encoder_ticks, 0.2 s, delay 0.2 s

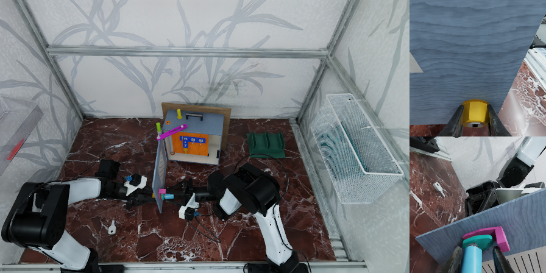R joints 39 125 40 84 -55 -67, 243 69 115, -5 100 1, 39 2 92, 34. L joints -4 91 37 -17 72 71, 243 122 111, 0 -96 -29, -100 0 -1, 27. Camera -151 -43 902, 65 -2 -76, -1 -100 2
2490,3466,2502,3006,1427,1287,34,1999,3088,2469,1859,2873,2858,27

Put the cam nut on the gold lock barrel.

2492,3459,2494,2984,1439,1290,35,1999,3088,2469,1859,2873,2858,0
